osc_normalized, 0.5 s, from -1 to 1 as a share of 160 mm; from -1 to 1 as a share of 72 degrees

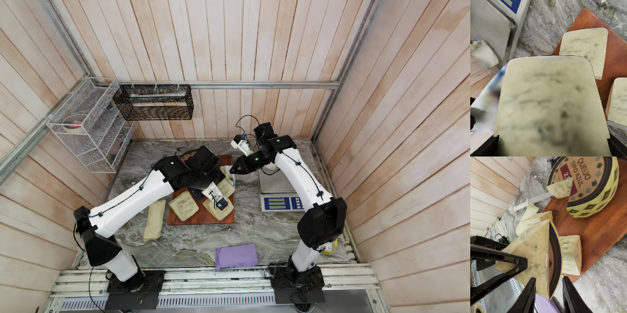R 328 -75 267, 7 74 -67, 60 -57 -56, 25. L 280 8 242, 39 -28 -88, -49 74 -46, 86. Camera -114 -66 890, 63 -2 -77, -2 -100 0

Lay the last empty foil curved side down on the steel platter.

[0.007, 0.052, -0.048, -0.002, -0.002, -0.002, 0.47, 0.000, 0.000, 0.000, 0.000, 0.000, 0.000, -0.79]
